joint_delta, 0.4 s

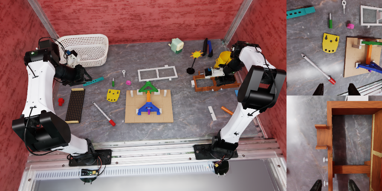R joints -17 111 88 -69 -11 -105, 347 -381 86, 3 17 -98, 100 -4 3, 32. L joints 13 86 88 -80 27 6, 303 289 226, 28 -40 -87, 0 -91 42, 32. Camera -133 34 831, 49 0 -87, -5 -100 -2

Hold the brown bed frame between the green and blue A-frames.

R497508497488502491501 L507472493535538544501
